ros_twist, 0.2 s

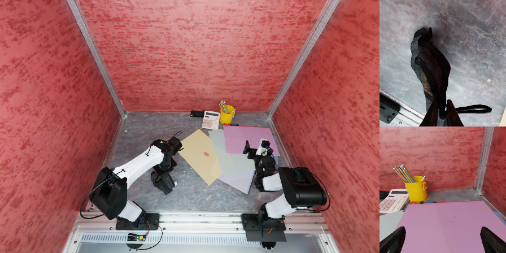R 367 -323 148, 99 -11 -4, -11 -99 -3, 91. L 212 183 105, 3 9 -100, 63 -77 -5, 9. Camera -127 60 897, 64 0 -77, 0 -100 1

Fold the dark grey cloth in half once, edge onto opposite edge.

right_twist: {linear: {x: 0.000, y: 0.000, z: 0.000}, angular: {x: 0.00, y: 0.00, z: 0.00}}
right_gripper: {position: 0.091}
left_twist: {linear: {x: 0.000, y: 0.000, z: -0.001}, angular: {x: 0.03, y: 0.01, z: 0.01}}
left_gripper: {position: 0.000}
